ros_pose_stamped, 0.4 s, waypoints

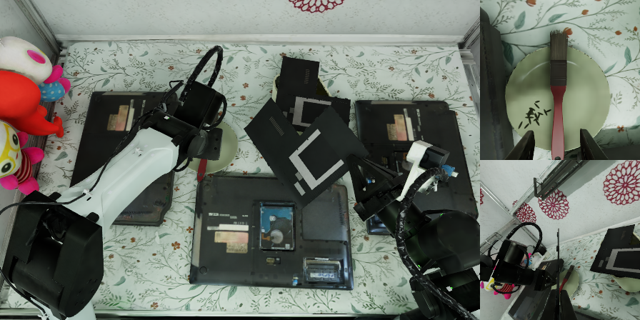R 280 -182 257, 87 49 -2, 38 -69 -62, 2. L 413 90 86, 40 -9 -91, -20 -98 0, 41. Camera 54 23 821, 39 -2 -92, -5 -100 0
right_pose: {position: {x: 0.2803, y: -0.1823, z: 0.2571}, orientation: {x: -0.712, y: 0.053, z: -0.581, w: 0.390}}
right_gripper: {position: 0.0018}
left_pose: {position: {x: 0.4126, y: 0.0896, z: 0.0864}, orientation: {x: 0.973, y: -0.099, z: 0.209, w: 0.023}}
left_gripper: {position: 0.0405}

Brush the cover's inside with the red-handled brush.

right_pose: {position: {x: 0.2786, y: -0.1845, z: 0.2537}, orientation: {x: -0.708, y: 0.061, z: -0.588, w: 0.386}}
right_gripper: {position: 0.0000}
left_pose: {position: {x: 0.4123, y: 0.0890, z: 0.0855}, orientation: {x: 0.973, y: -0.098, z: 0.205, w: 0.027}}
left_gripper: {position: 0.0418}
